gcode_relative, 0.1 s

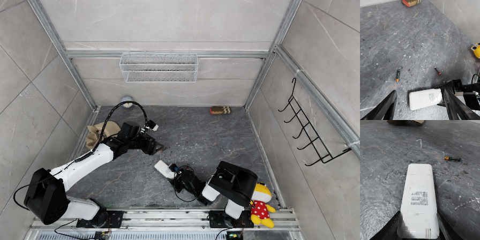R 204 -24 22, 55 66 -51, 77 -64 -1, 53. L 309 52 183, 37 -68 -63, -69 -66 30, 73. Camera -127 -60 893, 64 -1 -77, 0 -100 1

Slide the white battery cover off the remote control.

T1 G91 G1 X-1.0 Y-1.3 Z-3.0 A-0.3 B0.5 C0.0 S40.9
T2 G91 G1 X-2.9 Y-0.7 Z-7.2 A1.3 B5.8 C5.4 S71.7
